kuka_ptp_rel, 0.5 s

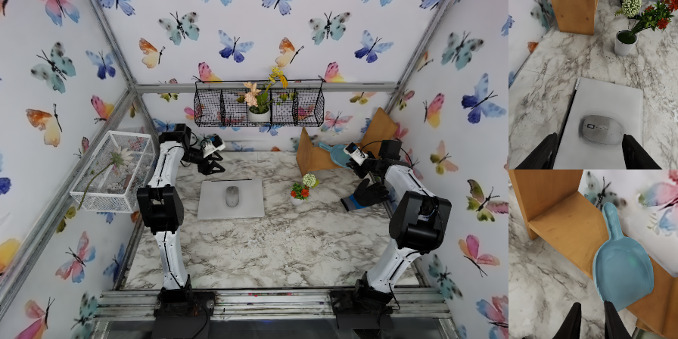R joints -16 109 86 -24 -29 -57, 507 -367 176, 71 31 -63, 62 -69 37, 22. L joints 4 125 125 -76 52 72, 463 198 226, 18 -76 -62, -97 -24 2, 61. Camera -119 65 884, 64 -1 -77, -1 -100 0

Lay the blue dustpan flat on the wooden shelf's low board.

R: PTP_REL {A1 0.05, A2 -0.28, A3 -0.46, A4 0.50, A5 0.18, A6 0.07}
R: GRIP(22.0)
L: GRIP(62.4)
